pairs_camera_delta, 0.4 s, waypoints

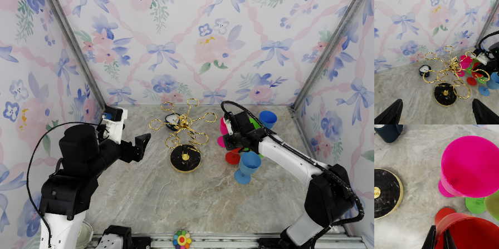R 189 68 892, -13 9 99, 95 -28 15, 11. L -159 23 602, 41 -45 80, 91 30 -29, 91. Camera 902, -1 -62 -78

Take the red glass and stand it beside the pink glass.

R: position x=-1 y=+2 z=+2 rotation rx=+0.3 ry=+0.4 rz=-1.0 grip=+17 | L: position x=+0 y=+0 z=+5 rotation rx=+0.5 ry=-1.0 rz=+1.0 grip=+1
